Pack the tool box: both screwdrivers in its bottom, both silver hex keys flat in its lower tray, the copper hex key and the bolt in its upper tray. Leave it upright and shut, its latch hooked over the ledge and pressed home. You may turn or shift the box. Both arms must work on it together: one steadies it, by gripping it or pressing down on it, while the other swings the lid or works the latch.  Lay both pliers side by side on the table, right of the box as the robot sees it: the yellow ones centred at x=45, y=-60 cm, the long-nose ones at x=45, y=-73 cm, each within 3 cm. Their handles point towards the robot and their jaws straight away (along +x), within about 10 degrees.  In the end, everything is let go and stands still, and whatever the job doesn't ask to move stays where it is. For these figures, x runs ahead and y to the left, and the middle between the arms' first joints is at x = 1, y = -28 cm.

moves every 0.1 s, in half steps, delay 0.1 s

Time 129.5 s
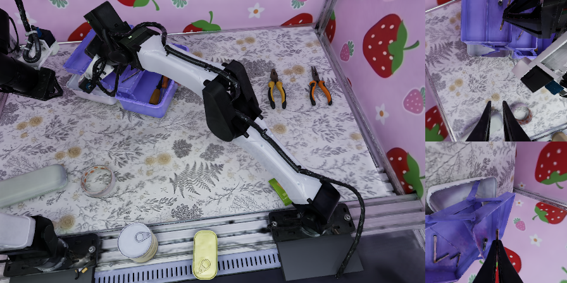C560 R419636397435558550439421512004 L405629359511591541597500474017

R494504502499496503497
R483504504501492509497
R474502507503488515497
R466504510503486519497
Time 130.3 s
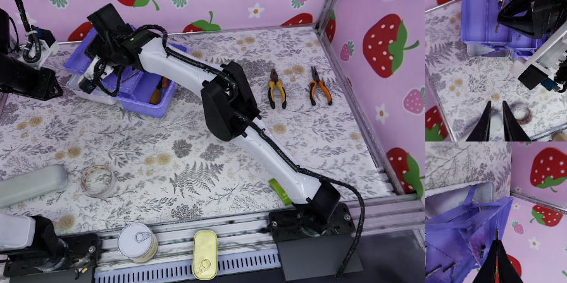C560 R416637397429554545443418509004 L405629359511591541597500474017

R491500504502498506497
R492504503
R495506503
R495508503
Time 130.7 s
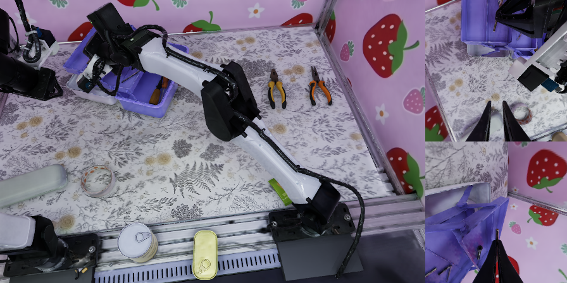C560 R415635397427552545445417508004 L405629359511591541597500474017

R498510504
R499512503
hold
R500490500
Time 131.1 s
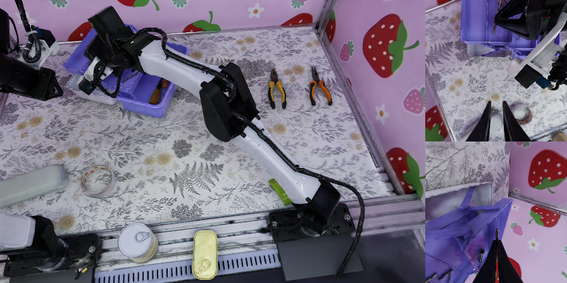C560 R415639398428553545445417508004 L405629359511591541597500474017

R500488500
R500488500
R500496500
R500506500
R500518500
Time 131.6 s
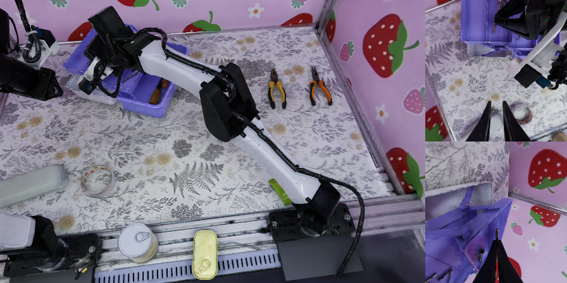C560 R414638398427552545446416508004 L405629359511591541597500474017

R502528499
R502520496
R503504498
R503496498
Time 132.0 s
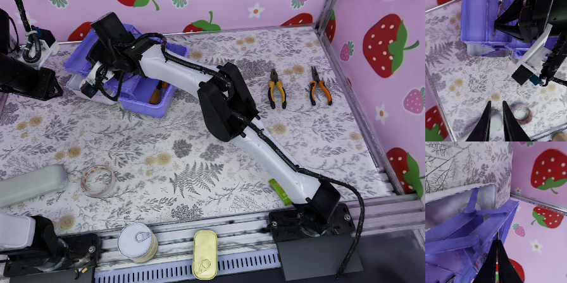C560 R414642398427552545445417508004 L405629359511591541597500474017

R505496497
R504496495500500500514
R504496495499500498513
R507498496498500497511
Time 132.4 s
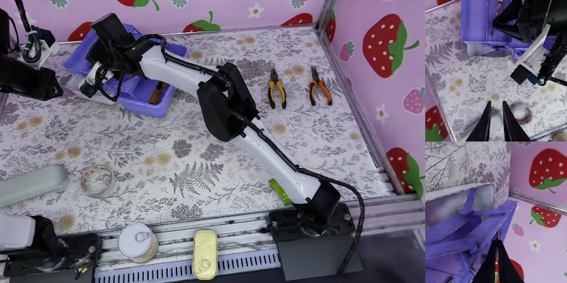C560 R413640399426549546448415507015 L405629359511591541597500474017

R510508494497500492500
R510508494497500492500
R510510494497500492500
R507508496
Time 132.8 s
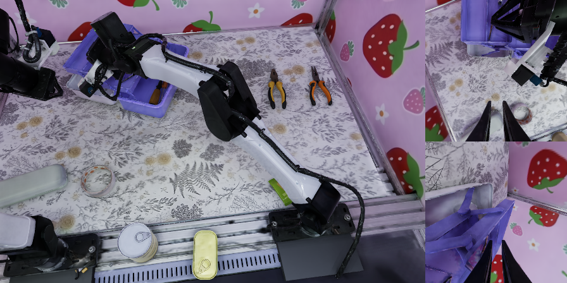C560 R414640398426550545447416507016 L405629359511591541597500474017

R503508498
R504508500
R503508501
R503508501
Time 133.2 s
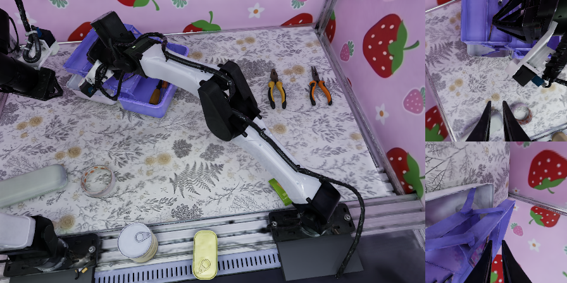C560 R414640398427551545446416507016 L405629359511591541597500474017

R502508499
R502508499
R502508499
R502508499
R502508499
R502508499
R502506499
R502506499
R507492496
R513478494
R517464494
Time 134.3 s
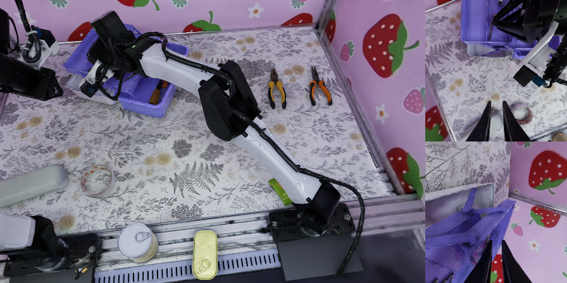C560 R415640397428553545444417508016 L405629359511591541597500474017

R518450495
R510450501502502506500
R504452507505502511500
R527430502508502512500
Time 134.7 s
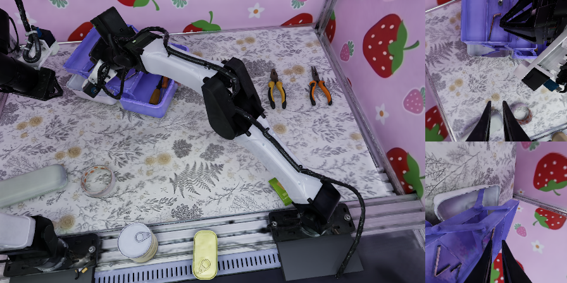C560 R418640395430558543440420510016 L405629359511591541597500474017

R557408492509502513500
R568368492507502515540
R561336499507502519540
R544302510497506535535
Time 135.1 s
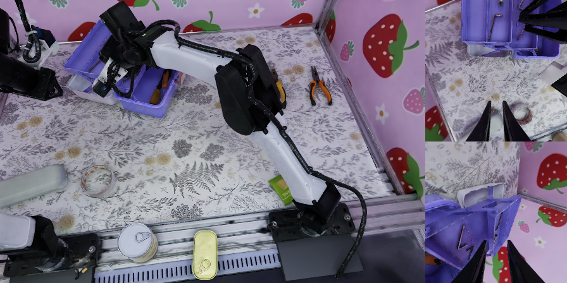C560 R430632393434561543438423514055 L405629359511591541597500474017

R543296503479510542514
R555328505459520555507
R572366501444526560500
R586414497430528562500
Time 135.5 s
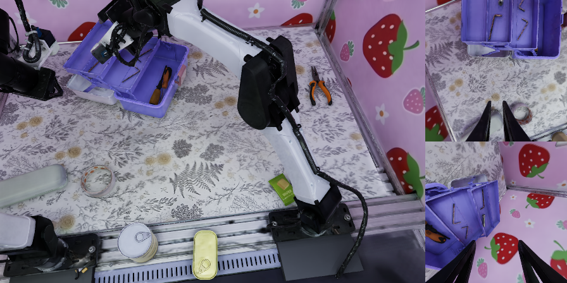C560 R441611395430558541452419533068 L405629359511591541597500474017

R581434500426530567500
R572442501426530569500 L525492546506502498500
R566436503428530573500 L549486590512504497500
R563426505432528575500 L568492635518504495500
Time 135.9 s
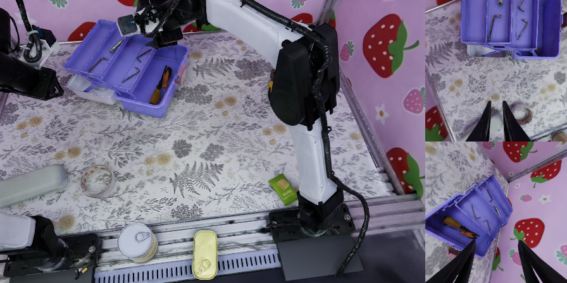C560 R460613395427559533480435573068 L408629362512590541596500472017

R563420505434528576500 L572502656525500494500
R564428507436528577500 L566522655526496493500
R564438507434526576500 L565532653528494492500
R558480505441524571500 L541518612523494492500
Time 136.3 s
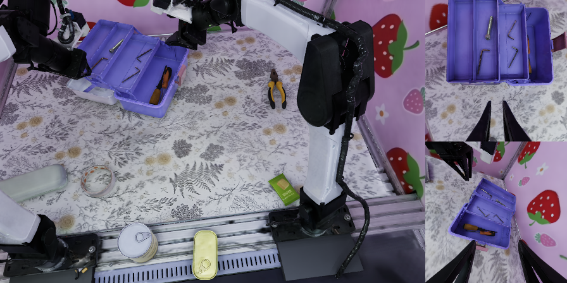C560 R474613396420553530510463592068 L418633381515587547595500469017

R553514509445520566500 L521498572518494495500
R525558505468510554500 L503478541515494497500
R500578512491502541500 L501474531513496499500
R482590516510496534500 L499480524511496498500
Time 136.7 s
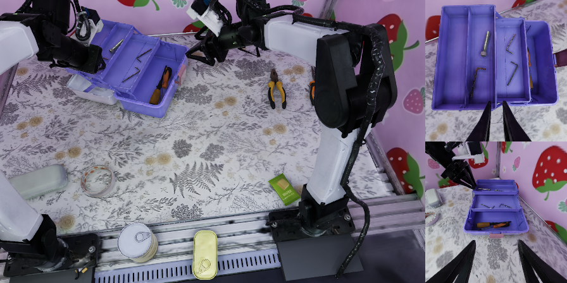C560 R486627395415545528531500595068 L423636390516584551595500470017

R475608521516494528500 L501484521508496497500
R479622523518494524500 L501486516506498498500
R481622522521494522500 L500492512
R481558522526494521500 L499502506
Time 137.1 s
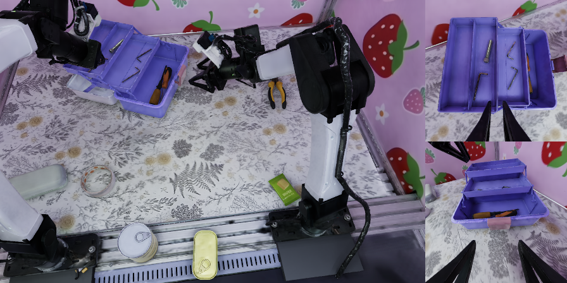C560 R486657394413543526533509594068 L423633392516582555596501471017

R482500521527494520500 L500508500
R482452521529494519500 L500508500
R482444521526494519500 L500506500
R485454514521494518500
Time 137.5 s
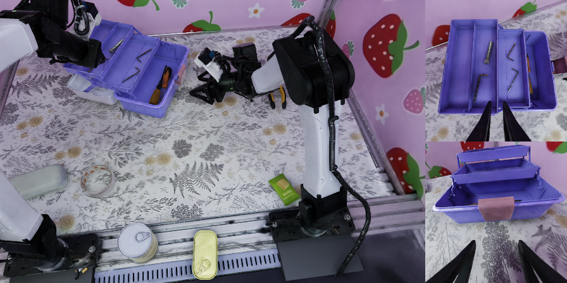C560 R485663395413540527533507594068 L423634392516582555596500471017

R486456511520494516500
R489462512519494514500
R492470510515496509500
R495480510512498507500
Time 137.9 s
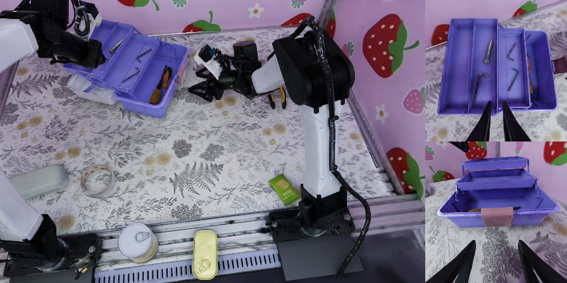C560 R484659395410534527530504595068 L423634392516582555596500471017

R497488509508500505500
R498492508507500503500
R500498507
R500504504
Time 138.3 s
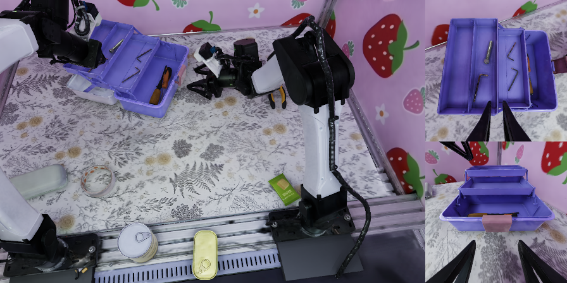C560 R483656396409531528529501596068 L423634392516582555596500471017

R502506503
R501506502
R500504500
hold
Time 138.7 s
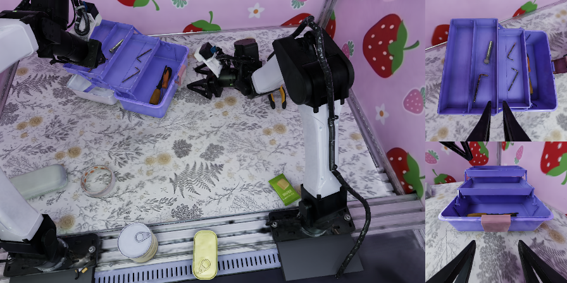C560 R483657397409531528529501596068 L423634393516582555596500471017

hold
R485506507502500506500 L504518507
R471508514503498515500 L509538513
R464508514504498517500 L507546515
R465502508503498515500 L504550509
R463488502505496511500 L504548502
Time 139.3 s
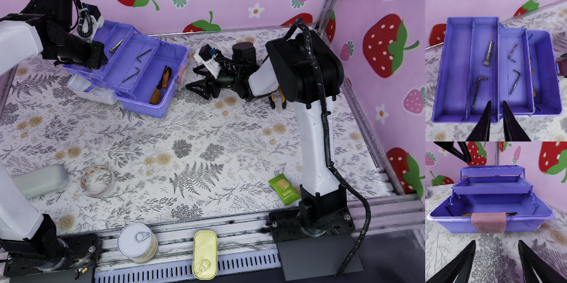C560 R481661399408527529530502595068 L423638395516582555596500471017

R464480504505498508500 L502546499
R473484503503498505500 L502536499
R483492499 L502526496
R492498498 L502516496
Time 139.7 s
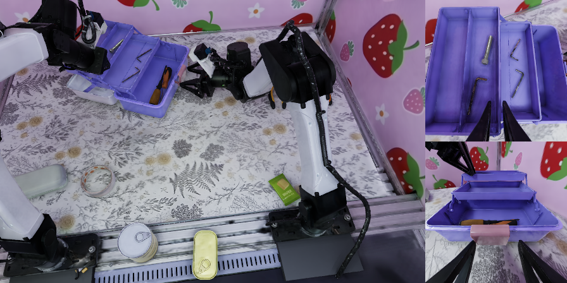C560 R477659400407523528529501596068 L423642395516582555596501471017

R493500497 L501516494
R495502496 L502516492
R495500496 L502518492
R496502498500500500467 L502514492498498501492
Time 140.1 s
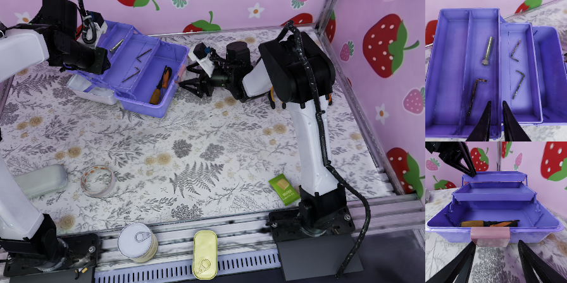C560 R477659400407523527528501596068 L423643395516582555596501471017

R499502498500502500467 L502508496498498501492
R501502502500502500482
R502502503500502500491
R502502503500502500490 L498496501
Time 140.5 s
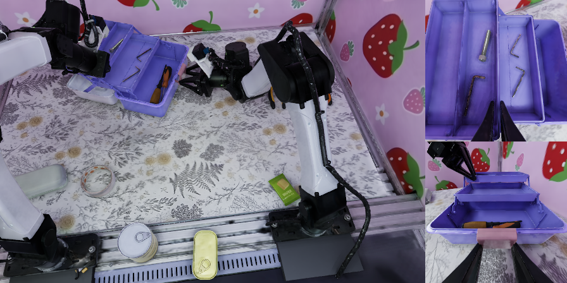C560 R476658399406522527528501596046 L423645395515582555596501472009

R502502503500502500490
R504502502 L516482495
R504502502 L532468491
R504502502 L550458485503500505500
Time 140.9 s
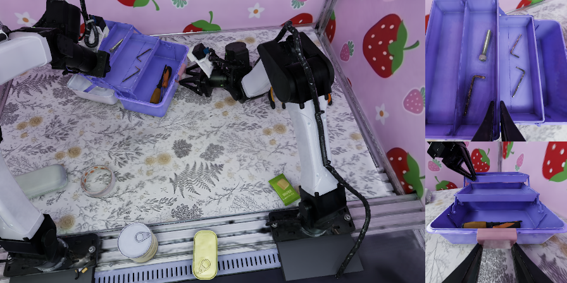C560 R476658400406522527528501596046 L425645394514583554596501472009

L559446481505500511500
L579442475508504512500
L595440470508508512500
L601454468508508512500
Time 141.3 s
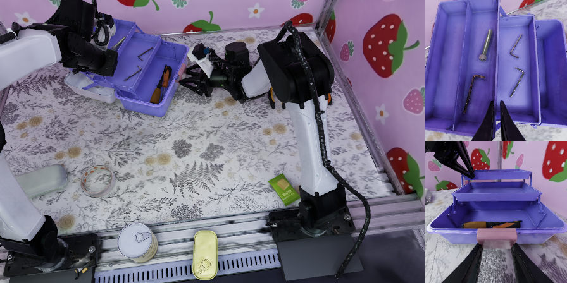C560 R476658400406522527528501596046 L430640393503582557596513476009

L598468468505508511500
L586484471502506511500
L577492472502506511500
L563500476502504511500
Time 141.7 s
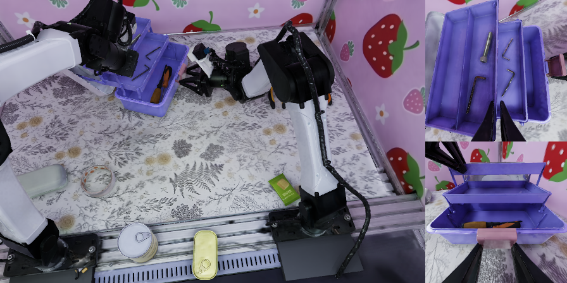C560 R476658400406522527528501596046 L443637390498579561594522474009

L554506480500502512500
L544508483499502510500
L539508487499502510500
L535510487498502508500
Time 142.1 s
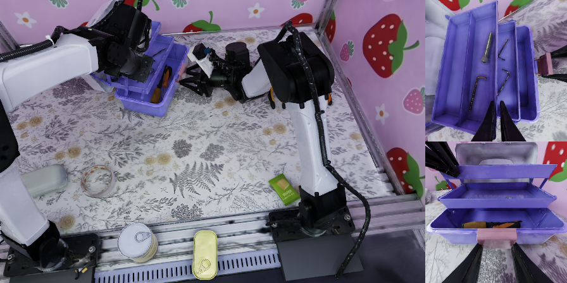C560 R476658400406522527528501596046 L448638388493578562593528475009

L533510488498502508500
L527506490
L519504493
L511500495
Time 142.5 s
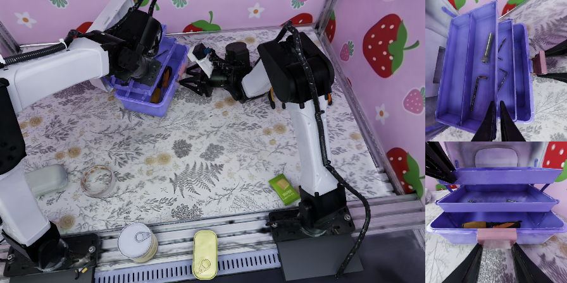C560 R476658400406522527528501596046 L452639387491577563591532474009

L507498496
L507498496
L507498496
L507498496
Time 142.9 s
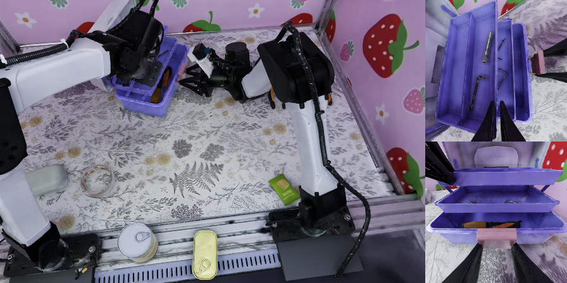C560 R476658400406522527528501596046 L452639386490578562591532474009

L505498497
L505498497
L503500498
hold
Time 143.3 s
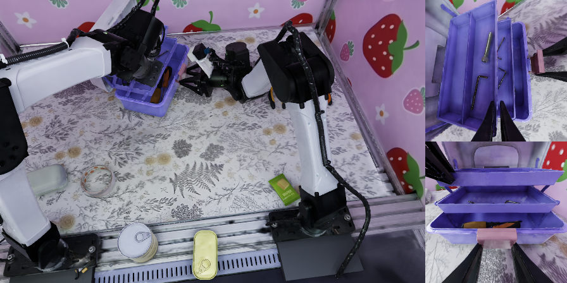C560 R476658400406522527528501596046 L453639386490578562591532474009

hold
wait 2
R500502500500500500521
R500502500500500500521
R499500498500500500516
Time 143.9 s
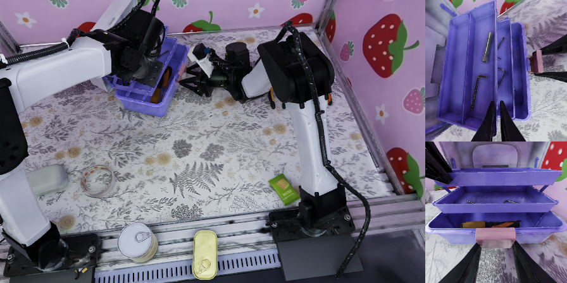C560 R476659400407523528529501596065 L453639386491578562591532474009

R498498497
R498498497
hold
R518494491
R539490487
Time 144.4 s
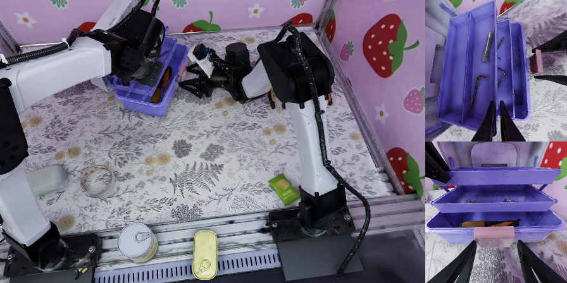C560 R477659400407523529530502595066 L453639386491578562591532473009

R543462496502498503500
R541420519508498509500
R522374541516496514500
R505352549517494515500
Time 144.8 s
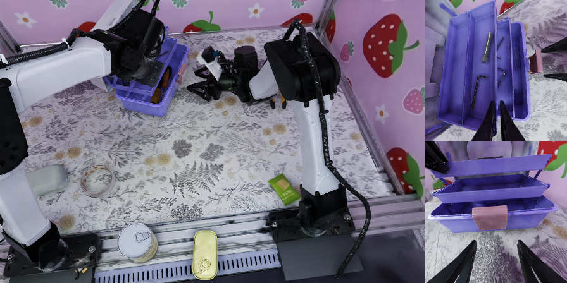C560 R484659401408524530532505595066 L453639386491578562591532473009

R483356554514492515460
R469374551509494513460
R454400544504494509460
R444420539499496506473
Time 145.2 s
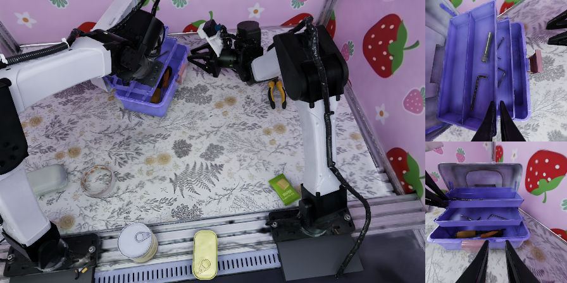C560 R481641411406516531531499595018 L453639386491578562591532473009

R432442534497496502483
R426464533493498500500
R434486531492500498500
R447494529491502497500
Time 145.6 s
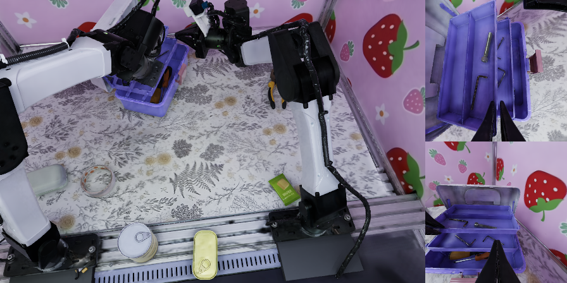C560 R470632416405513528528498596000 L453639386491578562591532473009

R456496524492502498500
R459492522
R459492517
R458492515
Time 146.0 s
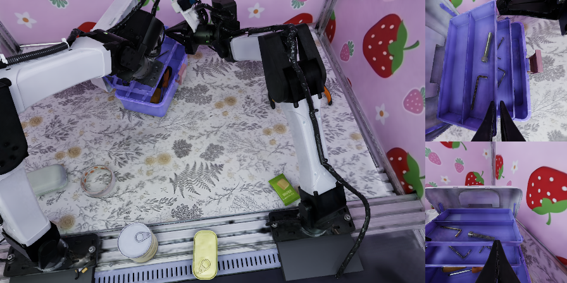C560 R464633420405515527528501596000 L453639386491578562591532473009

R469490511 L508504497
R481490507 L517508496
R493488507 L525512494502502499500
R495486508 L529518493
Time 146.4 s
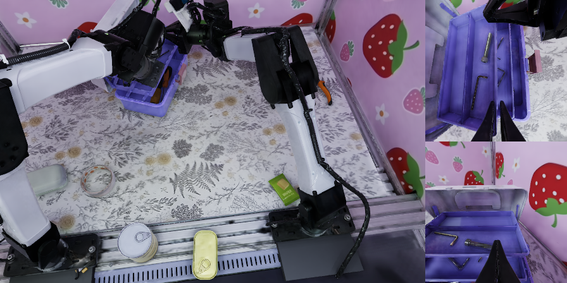C560 R460634420405516527528502596000 L455639386491578562591532473009

R495484508 L531522492
R497484507 L531522492
R496486505 L521520496
R497492502 L512518500
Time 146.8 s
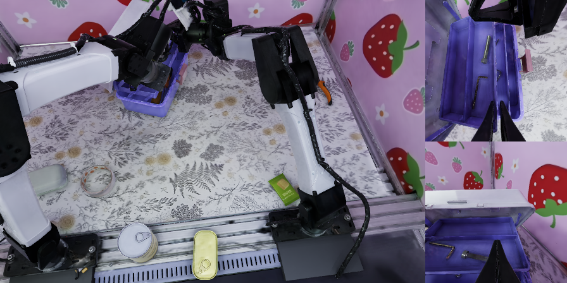C560 R460633421405515528528502596000 L459641384493578563591531471009

R497496499 L502514503
L495514503
L492500503497494502506
L492488503497494502506
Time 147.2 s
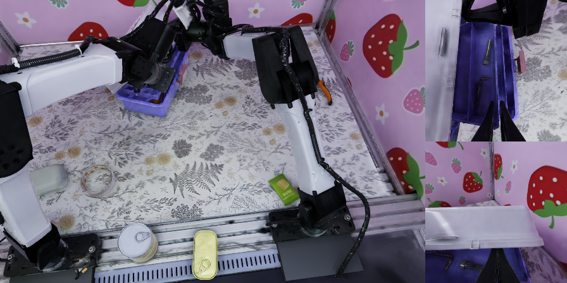C560 R460632421405515528529502596000 L461641384494577563591531471011

L494474494
L497458488
L494456466
L489452445
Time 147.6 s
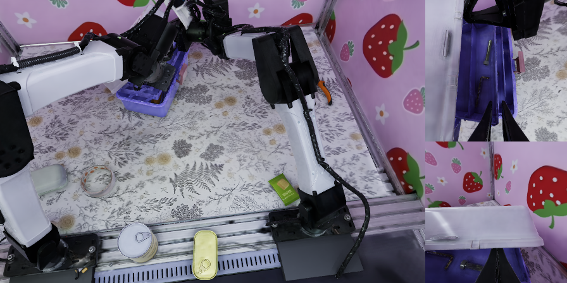C560 R460632421405515528529502596000 L462639382494578562591530471014

L476450423
L463456405501494502500
L454466399502494503500
L454474399500492504500
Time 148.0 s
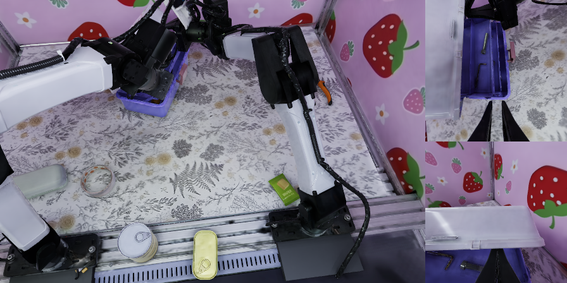C560 R460632421405515528529502596000 L461634369496579562591529469014

R514514496 L462482434502492506500
R526528493 L471486466502492506500
R538542490 L474492493502490506500
R545544488 L475496497502492506500
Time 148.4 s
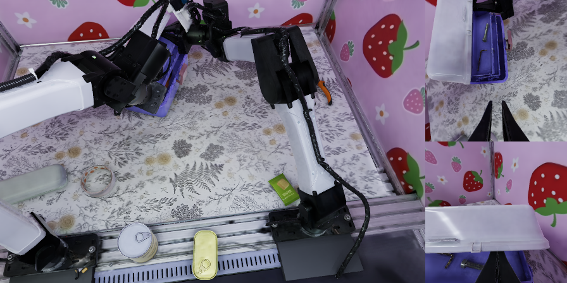C560 R461637419405517528528503596000 L459632361496578562591528470014

R550534492507500503500 L476496496502492506500
R551528494509500503500 L476496496502494506500
R550542492 L464488504494494499485
R550556492 L454484513487496491485
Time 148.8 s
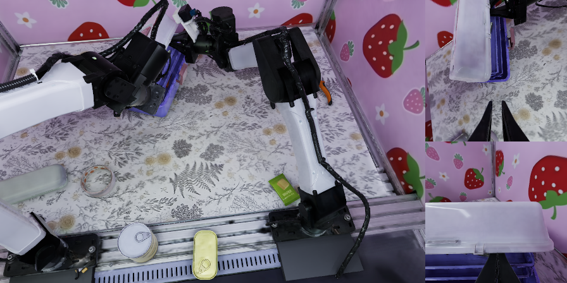C560 R466641418405512528528499596000 L457633360494579562591530471004

R547568491494502494500 L446480520482496483500
R544580491491502494500 L455476522481502479500
R538586492487502491500 L468472521481506474500
R535594492485502491500 L473472517480510473500
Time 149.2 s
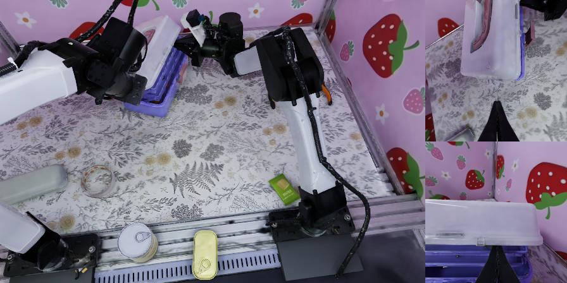C560 R470642417404509528528494596000 L446632365495584554595521476000

R537600491482502490500 L475474521478510474500
R540608488479502490500 L476480522478512474500
R548610486476502489500 L490496528479512478500
R547596484479500490500 L497512533478514481500
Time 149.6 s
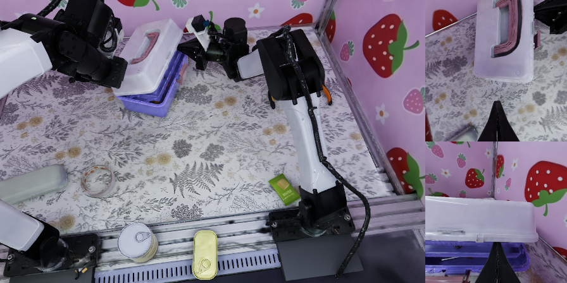C560 R474651417405512529529498596000 L438626369504588548597508477000

R552552481490500495500 L514522536483514485500
R560524483 L520522539488512489500
R567524471494500494500 L526518540494510490500
R568506466498498494500 L526516545497510492500
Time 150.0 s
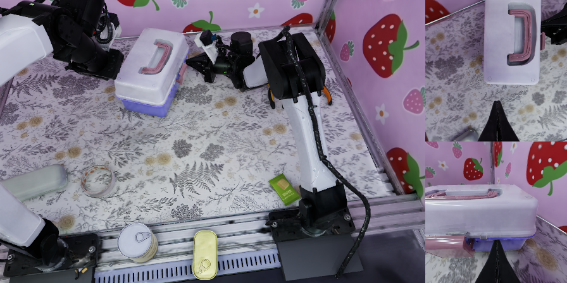C560 R481661414406516529530504595000 L438630375508591542597503475000

R539482449502496489500 L525516546498508494500
R512462433504496483500 L523516550500508496500
R492458422503496479500 L523516554501506494500
R482468417502496473500 L523516554501506494500
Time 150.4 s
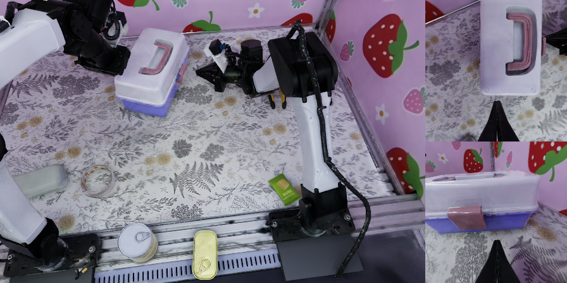C560 R486660405407523528529504596000 L440633381509591540596503474000

R489486443500500478500 L519510540501506494500
R505500471497502485500 L516504528501506494500
R515508493498504489500 L512498518503506493500
R518506498497504492500 L511498517503506493500
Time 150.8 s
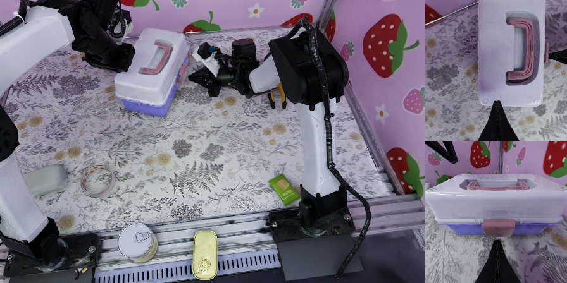C560 R482658397408530526527501596000 L441634384509591540596502474000

R517500496 L511498514501506494500
R515496497 L511498514501506494500
R513492499 L510500512502506496500
R508486502 L507502507
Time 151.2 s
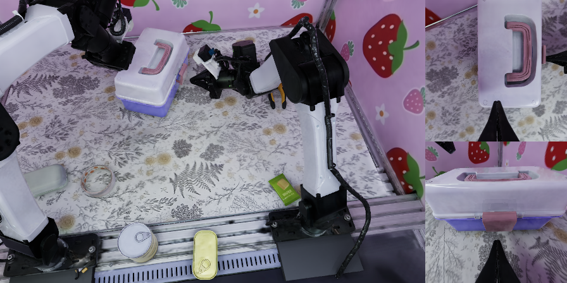C560 R483660397409533526528502596000 L442634385511591541596501472000

R504488502 L503504505
R502496499 L502502503
hold
hold
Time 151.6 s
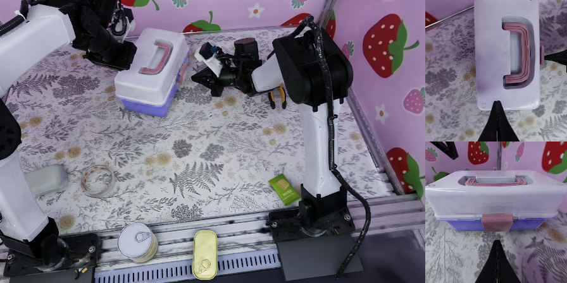C560 R484658397409533527528501596000 L442634386512591540596500471000

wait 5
R497488507499498503500 L499508510500498500500
R496478512499494503500 L500516519500496500500
R488476515499494503500 L501526523
R481476515502494503500 L498532523500494500500
